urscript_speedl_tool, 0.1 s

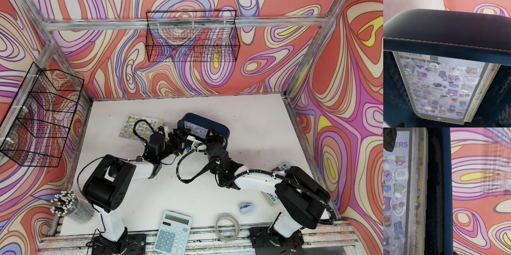R 80 745 477, -7 16 98, 8 -98 17, 6. L -19 816 493, 71 23 66, 9 -97 23, 64. Camera 937, 0 83 55, 100 0 0

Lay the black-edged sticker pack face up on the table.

speedl(in_tool([0.011, 0.022, -0.019, -0.46, -0.04, -0.23]), a=5) # right
rq_move(255) # right
speedl(in_tool([0.001, 0.012, 0.005, -0.27, 0.00, 0.10]), a=5) # left
rq_move(72) # left
